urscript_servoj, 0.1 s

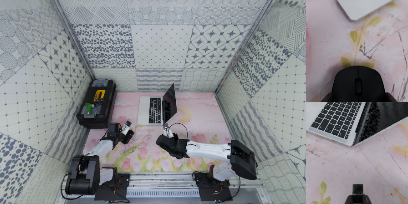R joints 65 87 51 -25 45 34, 247 -47 115, 78 3 -63, 22 -95 23, 13. L joints -2 72 25 -7 19 27, 286 239 36, 53 -36 -77, -56 -83 0, 56. Camera -105 61 907, 63 -1 -78, -1 -100 0
servoj([1.1318, 1.5164, 0.8894, -0.4314, 0.7870, 0.5912]) # right
rq_move(218) # right
servoj([-0.0430, 1.2620, 0.4355, -0.1162, 0.3395, 0.4665]) # left
rq_move(98) # left

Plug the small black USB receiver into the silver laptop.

rq_move(255) # right
servoj([-0.0426, 1.2711, 0.4255, -0.0956, 0.3390, 0.4667]) # left
rq_move(213) # left
